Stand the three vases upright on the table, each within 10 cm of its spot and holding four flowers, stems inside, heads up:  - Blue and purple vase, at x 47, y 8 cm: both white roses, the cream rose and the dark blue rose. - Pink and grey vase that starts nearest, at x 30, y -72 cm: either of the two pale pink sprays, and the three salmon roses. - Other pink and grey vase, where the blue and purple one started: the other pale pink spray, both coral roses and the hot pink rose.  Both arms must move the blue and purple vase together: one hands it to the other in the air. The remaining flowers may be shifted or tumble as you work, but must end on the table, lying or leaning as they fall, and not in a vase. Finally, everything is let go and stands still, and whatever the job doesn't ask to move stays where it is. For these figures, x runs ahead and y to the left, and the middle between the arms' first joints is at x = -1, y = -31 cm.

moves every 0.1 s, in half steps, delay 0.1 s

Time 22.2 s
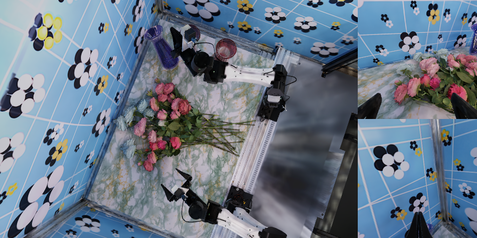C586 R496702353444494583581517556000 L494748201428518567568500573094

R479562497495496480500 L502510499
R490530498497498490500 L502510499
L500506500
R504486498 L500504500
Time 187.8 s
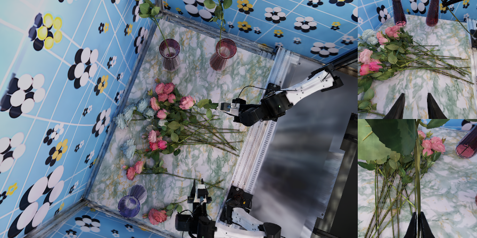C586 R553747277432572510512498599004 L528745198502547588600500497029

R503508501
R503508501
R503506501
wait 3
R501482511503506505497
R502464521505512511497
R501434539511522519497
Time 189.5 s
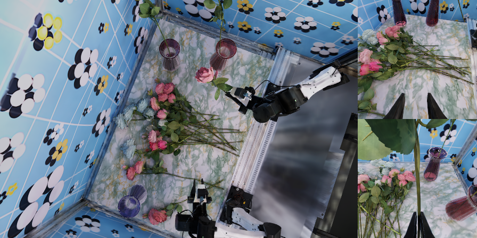C586 R553722292421548538539492591004 L528745198502547588600500497029

R509382578521542539497
R508378576519542540497
R509374573519542540497
R510370571520540541497
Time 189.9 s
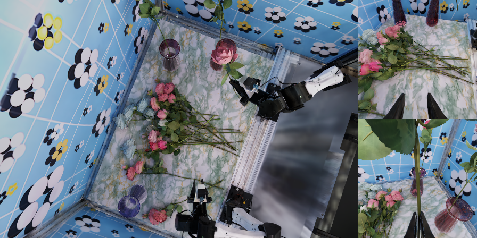C586 R554705304424528558559492581004 L528745198502547588600500497029

R509372569519540540497
R509376569519540540497
R511376568517538540497
R508392572515532535497
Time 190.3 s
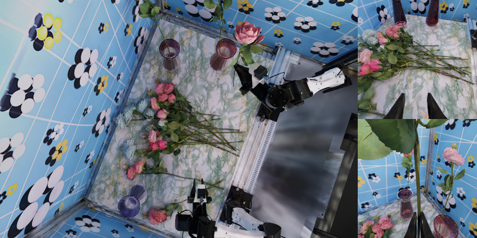C586 R555688315433508574574497567004 L528745198502547588600500497029

R505414575513524527497
R499442558509514518497
R495460558507504510497
R488474562504496505497
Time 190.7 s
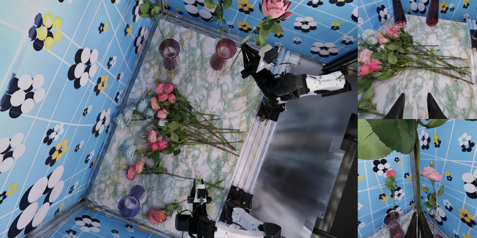C586 R558677328447496584584504554004 L528745198502547588600500497029

R486480567504492503497
R485488570501488502497
R480496563500484500497
R476500556498484501497
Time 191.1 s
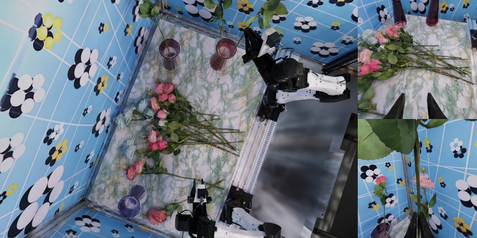C586 R560675339451494587587504550004 L528745198502547588600500497029

R474506544498482501497
R472510534496482502497
R476512527497484504497
R476514523496486502497
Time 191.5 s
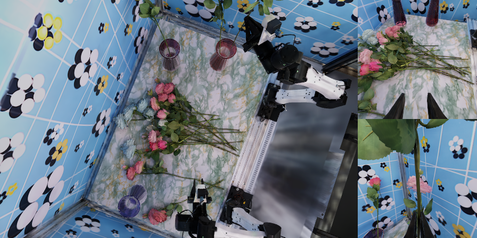C586 R561676350449494586586504551004 L528745198502547588600500497029

R475518517498488501497
R476516514498490501497
R477514513496490502497
R483510515497492504497
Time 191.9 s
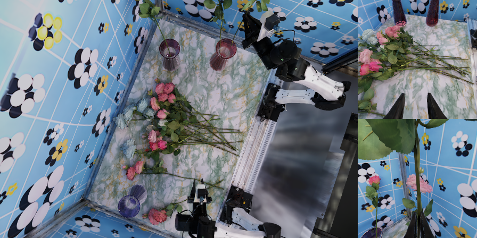C586 R560678354447495585585503553004 L528745198502547588600500497029

R484510517498494505497
R484512517497494504497
R482508513497494504497
R484504508498494505497
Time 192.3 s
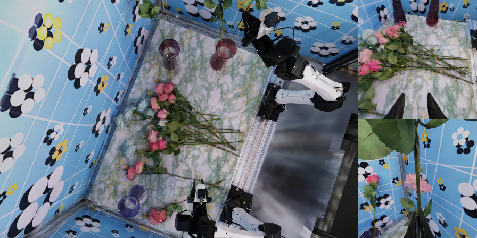C586 R560680356447495584584503553004 L528745198502547588600500497029

R484502503500494504497
R484502503500494504497
R486500503500496504497
R487498502
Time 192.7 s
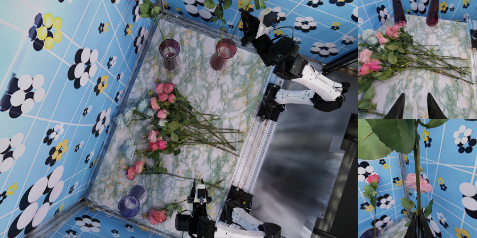C586 R559680357446495584584503554004 L528745198502547588600500497029

R490500503
R492502502
R496502500
hold
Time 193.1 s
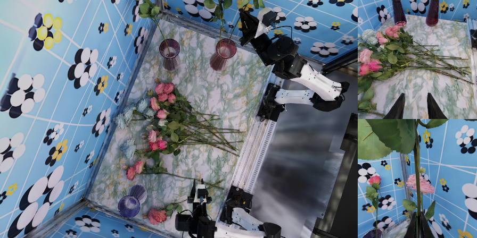C586 R558680357445494583583504555004 L528745198502547588600500497029

hold
hold
R500514500
R501526502
R503548501497500499497
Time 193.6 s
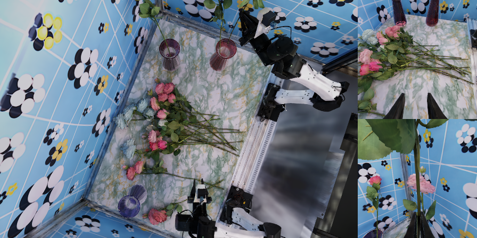C586 R557681357445494583583505556004 L528745198502547588600500497029

R509556500
R516558501498500505497
R515558504500500509497
R512528503501500511497
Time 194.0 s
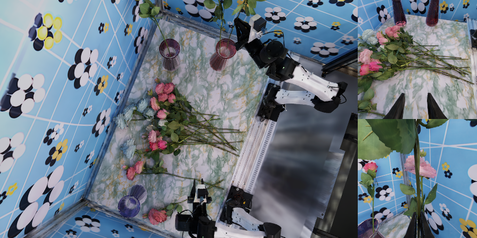C586 R557696358445500583583503555004 L528745198502547588600500497029

R510530502501500511497
R509532500501500511497
R511528499500500509497
R509538500497500508497
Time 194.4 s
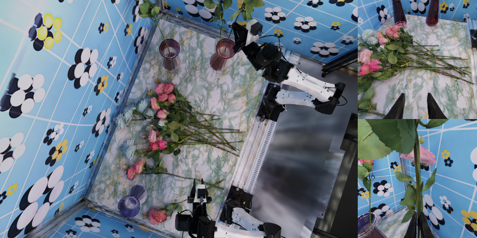C586 R557704359445500583583505555004 L528745198502547588600500497029

R508540498498500510497
R510536497498500510497
R507544497497502508497
R507544497496502511497
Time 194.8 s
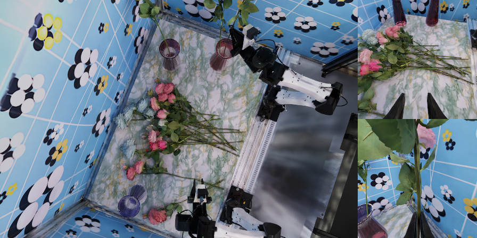C586 R557717359445504583583506555004 L528745198502547588600500497029

R507536497498502510497
R506544495495502509497
R506540495496502511497
R505536496498502510497
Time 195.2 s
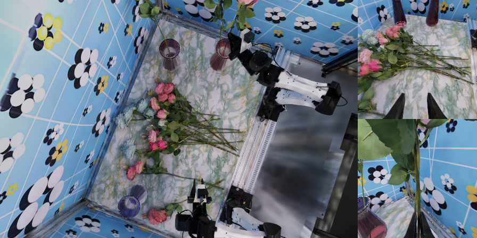C586 R558726359445507583583509555004 L528745198502547588600500497029

R503534496497502508497
R501524497499502507497
R501522497499502507497
R501512497501502506497
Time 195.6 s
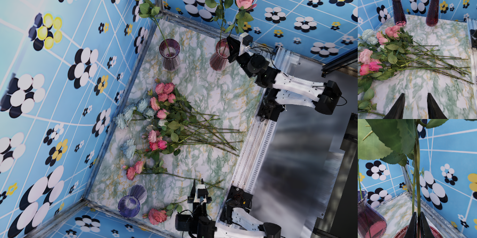C586 R559735358445508583583512554004 L528745198502547588600500497029

R499510498
R499506498
R500510500
R500510500
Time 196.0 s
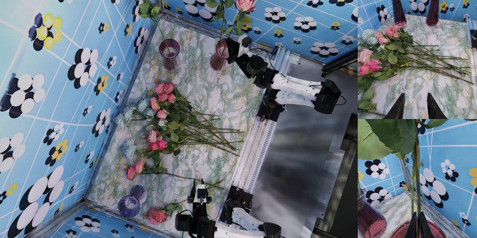C586 R558738358445507583583513554004 L528745198502547588600500497029

R502510499
R502510499
R502508499
hold
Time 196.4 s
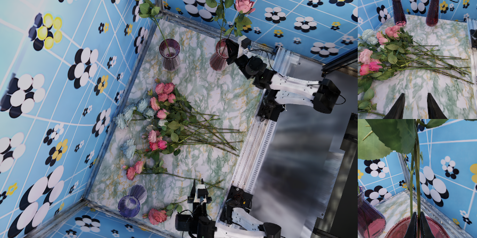C586 R559740358445507583583513554004 L528745198502547588600500497029

R500504500
R500506500499502498533
R502506499499502498533
R502506499498502496523
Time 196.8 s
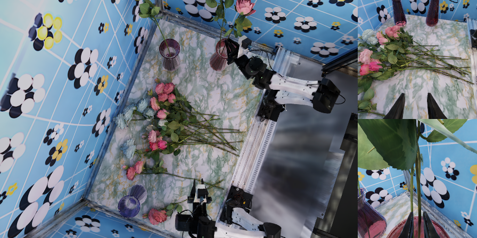C586 R558740358445505583583514554024 L528745198502547588600500497029

R502506499
R502506499
R500506500
R500504500
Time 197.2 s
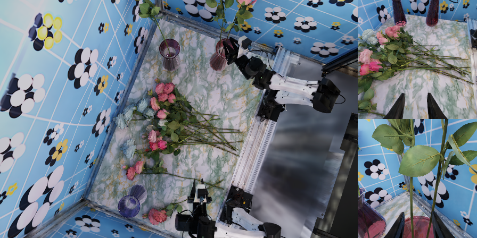C586 R559740358445505584583514554035 L528745198502547588600500497029

R500504500
R500504500
R500504500
R500504500
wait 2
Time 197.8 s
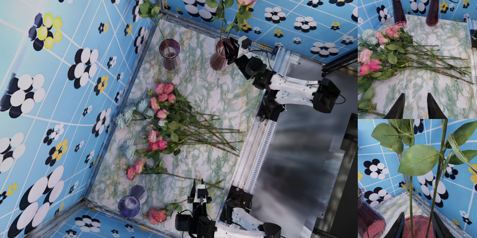C586 R559740358445506584583514553035 L528745198502547588600500497029

hold
R509498482 L494504516497494493500
R520494468 L492508533492488488500
R534488446 L486514554485480483500
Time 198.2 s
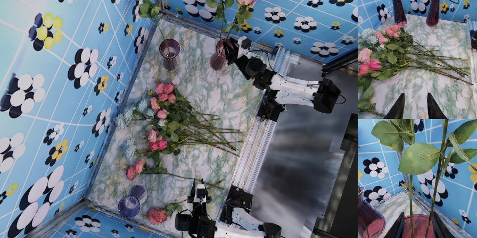C586 R559741357445508583583513554035 L528745199503548588600498498029

R549480436 L476518565481470478500
R543480452503504505500 L466514550482470482500
R542484453501502502500 L456518555481462478500
R537492449500498496500 L452520561478458477500
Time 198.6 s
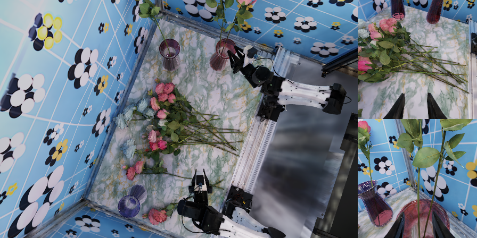C586 R564738346442507581581513557035 L529747209503555584599488504029

R527496460 L458516551483466484500
R517494458497490490500 L452514557481462483500
R510498457496484482500 L445506565481458485500
R503494465497484486500 L452498557487468491500
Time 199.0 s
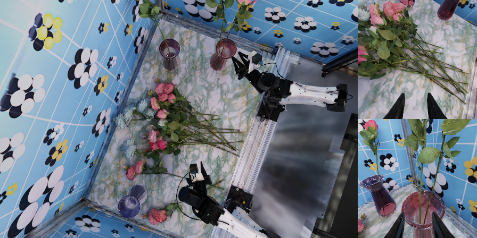C586 R567737339439509579579511560035 L527752216501563578596477517029

R499478456497478488500 L452502561486464489500
R495474449496470487500 L449504565482460486500
R492474457496474491500 L456498557487468491500
R490476452495470489500 L457502563486466489500
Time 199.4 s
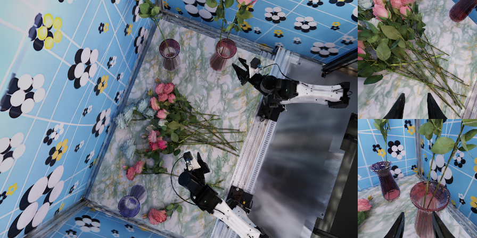C586 R567738331431520570572502570035 L524755228499572570589469533029

R489484445494466483500 L456506566482462486500
R489480454495472489500 L460502555486468489500
R489478450495468489500 L465510561482468486500
R488486448496464487500 L466516559478464482500
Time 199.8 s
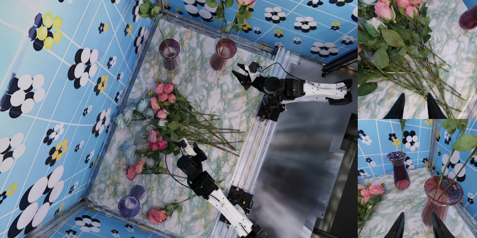C586 R567737324424530558560498580035 L520756238497577563581465547029

R487484455496470491500 L466508550482470486500
R485486456498466492500 L473516555481468485495
R484490454500460491500 L475522554477464480495
R485486465500466496500 L474514548482470486500
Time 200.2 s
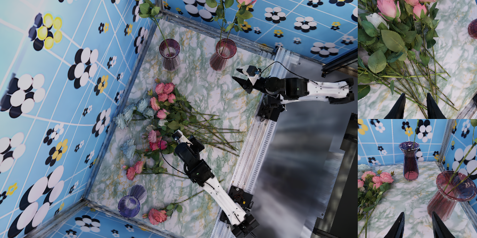C586 R566738318421538547550497587035 L517758246497582557573463558028

R483484461501460497500 L476520556481470483500
R482484458501456497500 L479526553476466478500
R483480464503462501500 L476518547481472485500
R480478459503458501500 L485534543479474484500
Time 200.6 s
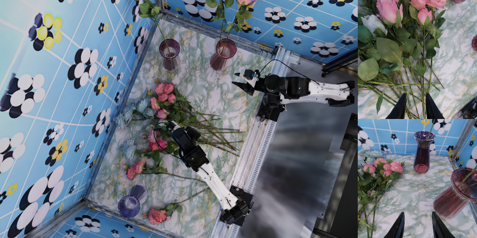C586 R566741313418547531532494594035 L513760259498587549559461571025

R480480454502452499500 L490544534476476483500
R478482451503446496500 L487552542480480487500
R478484446503440496500 L491570536485484492500
R480484441503438496500 L498574519487488495500
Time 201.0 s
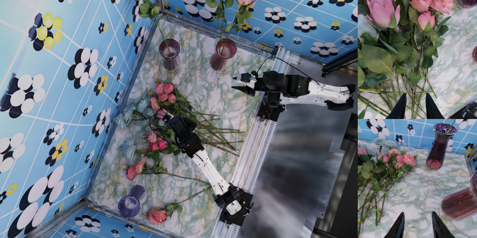C586 R565744308417554514513494599035 L512765267502590543549462578025

R481484438501436497500 L493562517491492500500
R481484438502436499500 L489544514495494504500
R483484442502438499500 L486534511497496504500
R487482455503452505500 L488528508497496504500
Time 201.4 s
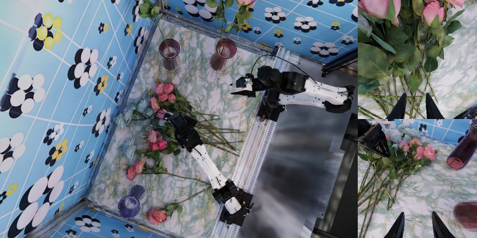C586 R563746301421561494490497599035 L512771268504592540545463581025

R488478461503456507500 L487524506
R489478468502462508500 L487524506497498504500
R486474471502464508500 L489524505
R485474474503468510500 L491522504
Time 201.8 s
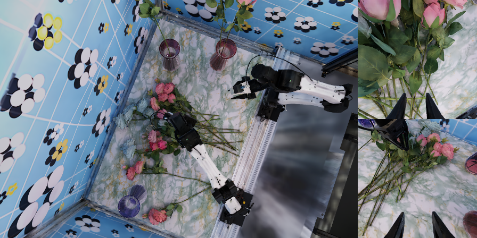C586 R563748295429566476468500595035 L512772269503591540545463581025

R486480476502470508500 L492514502
R488480475502470508500 L496506500
R487478477503472510500
R487474482502478513500
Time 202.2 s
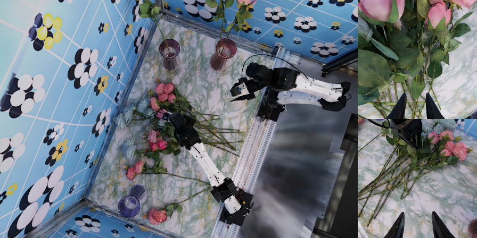C586 R562749292435569468457502590035 L511775269502592539545464582025

R488474488502484513500
R487474491501488515500
R486472494501490515500
R486474494501492515500
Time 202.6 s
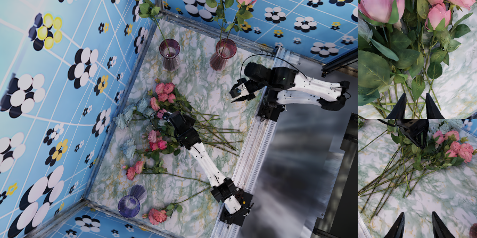C586 R562749291438570465453502588035 L511775269502592539545464582025

R485474496501492515500
R485476496502494513500
R487480500502496513500
R491488500502498508500
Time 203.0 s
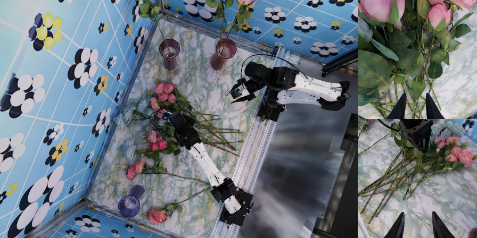C586 R561747290436567463450501587035 L511775269502592539545465582025

R495496503
hold
hold
hold
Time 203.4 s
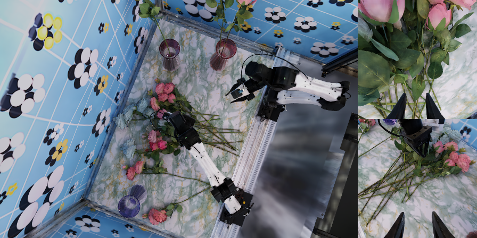C586 R560746290434565463449498586035 L511775269502592539545465582025

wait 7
L503508505500500500491
L503520510500502500491
L504538518500502500495
L504552527
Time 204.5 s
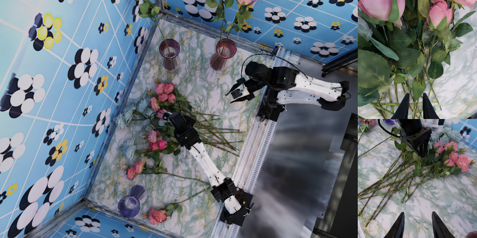C586 R560746290434565463449498586035 L511775269502592538545465582017

L503562530499502498500
L501570530
L498566528
L496558524
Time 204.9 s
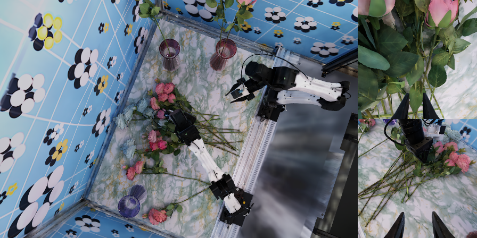C586 R560746290434565463449498586035 L512782272503592538546465582017

L496540520
L498538519
L499538516
L500536513
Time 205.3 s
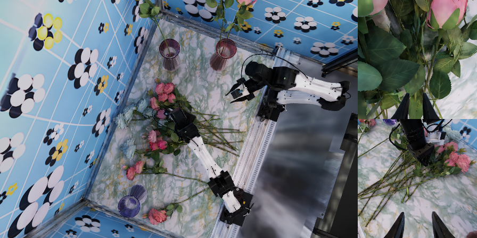C586 R560746290434565463449498586035 L512786274503592538546465582017

L502538513
L500538513
L500540513
L500540513
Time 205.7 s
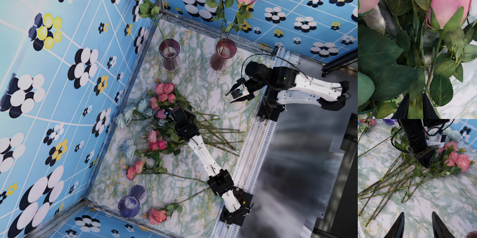C586 R560746290434566463449498586035 L512789275503592539546464581017

L499536512
L498530510
L499524507
L499524507
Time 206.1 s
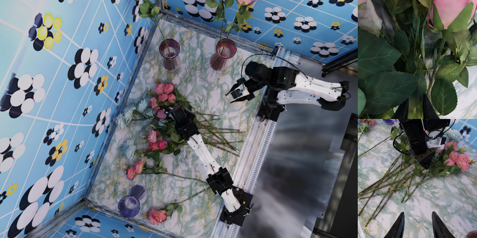C586 R560746290434566463449498586035 L512791276503592539546464581017

L500522504
L500524504
L500524504
L502520504
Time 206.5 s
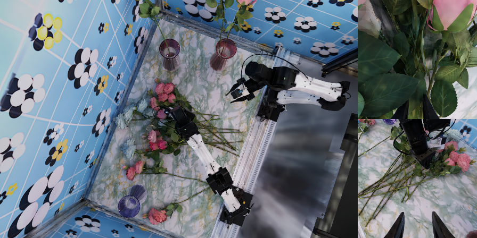C586 R560746290435566463450499586035 L512792277503592539546464581017

L501512502
hold
L496496502
L498496501
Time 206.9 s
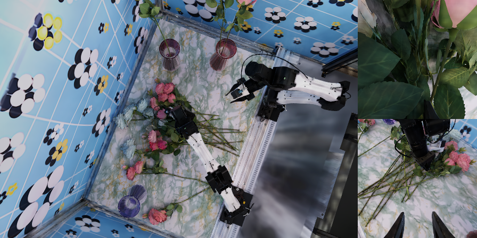C586 R560746290435566463450499586035 L512795277504592538546465582017

hold
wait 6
L498498501500500500483
L498498501500500500483
L498496501500500500495
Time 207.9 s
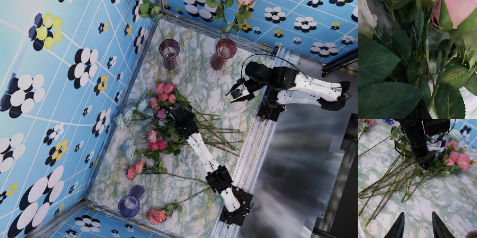C586 R560746290435566463450499586035 L512795277503592538545465582005

hold
hold
L500488500501500502496
L499478498502500504496
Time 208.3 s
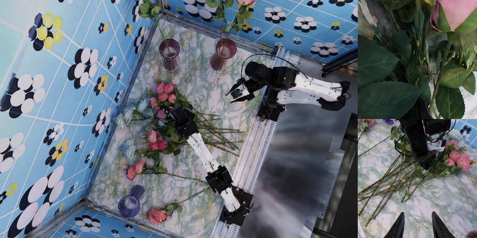C586 R560746290435566463450499586035 L512794277503592538546465582005

L499456498501498506496
L499434498503498510496
L499406494500496518496
L498384487498496523496
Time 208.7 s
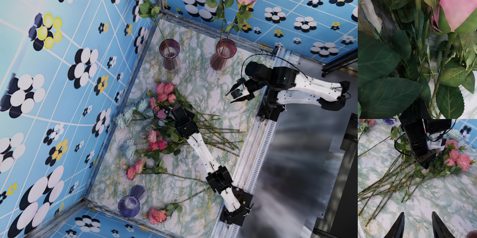C586 R560746290435566463450499586035 L512793277501593536545467583005

L498356477495496531496
L495338467493494537496
L495332453496494538496
L494338443499492534496
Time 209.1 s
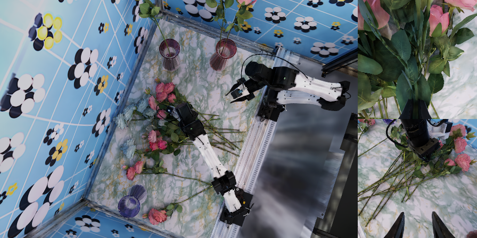C586 R560746290435566463450499586035 L512777275489594533548476584005

L495360440502492528496
L494378447505494524496
L496416464506496517496
L498450477503498510496
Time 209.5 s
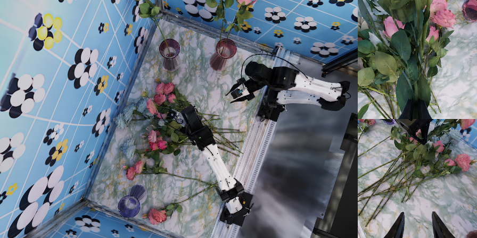C586 R560746290435566463450499586035 L511758269476591534549481585005

L498474483
L500484487
L499482489
L498482492
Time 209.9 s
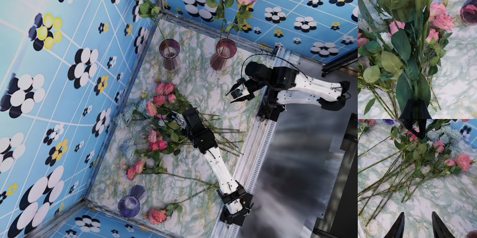C586 R560746290435566463450499586035 L511755268475591534548482586005

L498482492
L499482494
L500484496
L501492497
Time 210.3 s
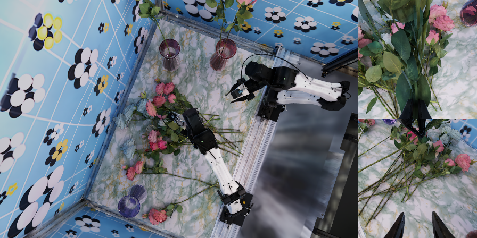C586 R560746290435566463450499586035 L511753267473590534548482586005

L501500497
L500506500
L500504500
hold
